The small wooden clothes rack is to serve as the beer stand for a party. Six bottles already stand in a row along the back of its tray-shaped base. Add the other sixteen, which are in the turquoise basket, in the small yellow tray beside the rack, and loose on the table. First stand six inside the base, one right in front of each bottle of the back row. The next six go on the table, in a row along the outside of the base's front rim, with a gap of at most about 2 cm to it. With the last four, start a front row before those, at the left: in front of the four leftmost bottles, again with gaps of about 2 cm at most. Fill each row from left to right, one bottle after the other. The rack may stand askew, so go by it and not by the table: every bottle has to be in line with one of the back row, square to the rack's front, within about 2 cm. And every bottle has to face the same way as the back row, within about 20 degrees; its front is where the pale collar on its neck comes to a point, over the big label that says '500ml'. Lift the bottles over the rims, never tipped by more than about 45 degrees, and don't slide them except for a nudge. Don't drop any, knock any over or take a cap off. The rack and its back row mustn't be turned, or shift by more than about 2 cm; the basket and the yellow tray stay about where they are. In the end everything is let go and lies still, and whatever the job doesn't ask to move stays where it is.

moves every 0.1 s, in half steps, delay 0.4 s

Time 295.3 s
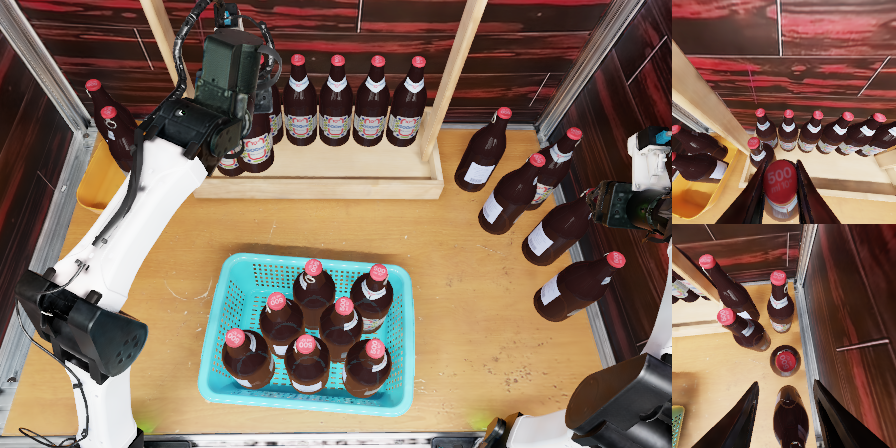C562 R617653346505578563600499493057 L464629391491542591600501509029

L562482534515538487490
L560490530510536487490
L558490532510534487490
L557482530513534483490
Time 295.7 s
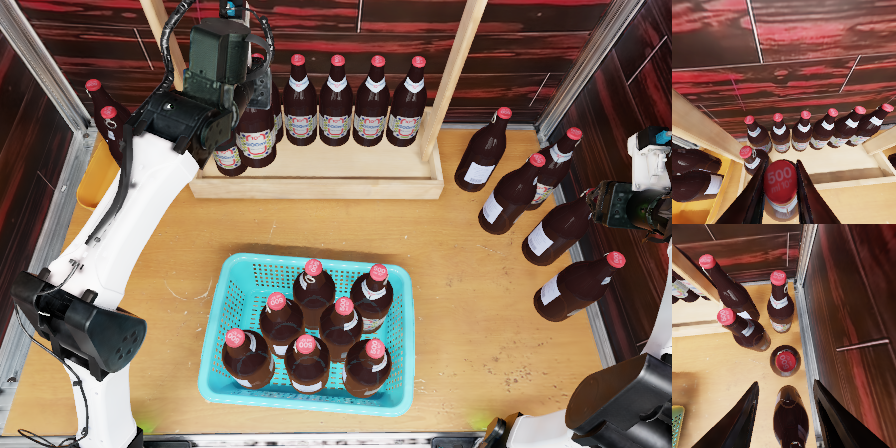C562 R617653346505578563600499493057 L467626392504542591600503494029

L554474530515532484490
L553470528517532483490
L553468528517530483490
L553464528517530480490
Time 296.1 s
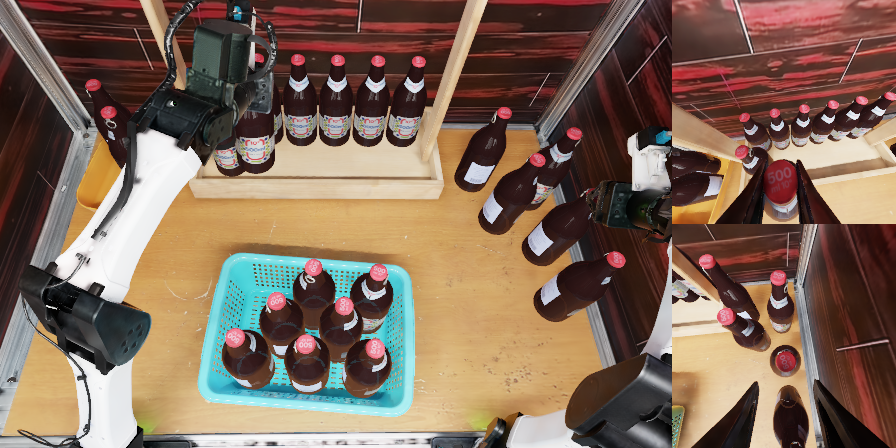C562 R617653346505578563600499493057 L468631393507547588599507489029

L553464528517528480490
L555462527519528479490
L555462527519528479490
L555462527519528479490
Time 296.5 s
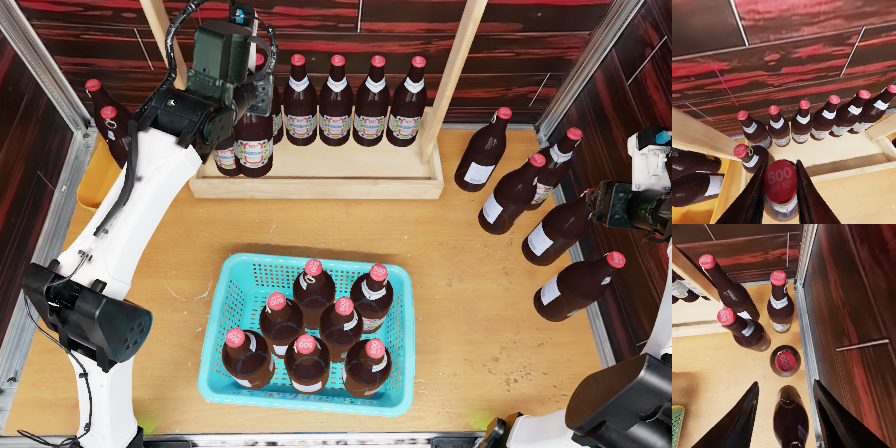C562 R617653346505578563600499493057 L468633393508548587599508487029

L552460526520526480490
L549458523520524480490
L546454518521520482490
L538450514520518483490
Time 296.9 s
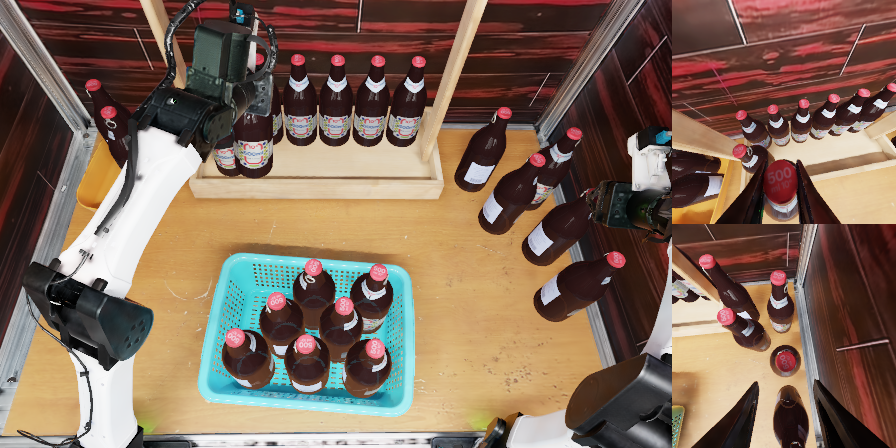C562 R617653346505578563600499493057 L468633394509549586599508486029

L531452512518514484490
L524460509516510488490
L516470508513506490490
L509480506508502494490
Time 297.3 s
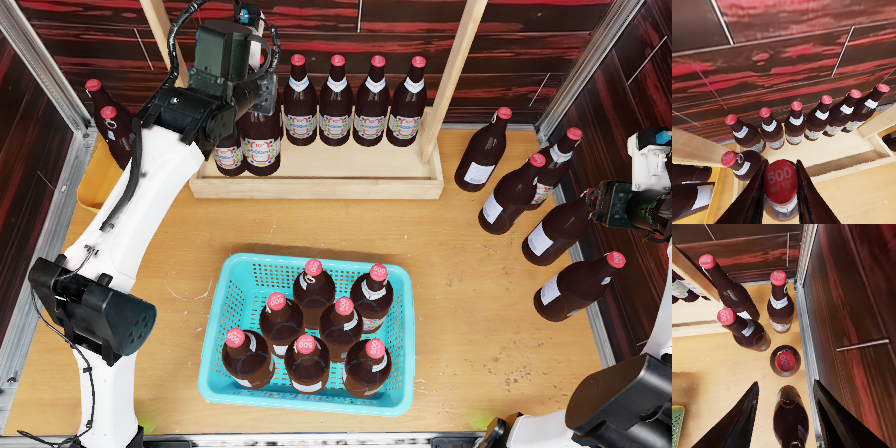C562 R617653346505578563600499493057 L471634395515548586598505480029

L504488502505500496490
L501492502
L501492502
L501492502
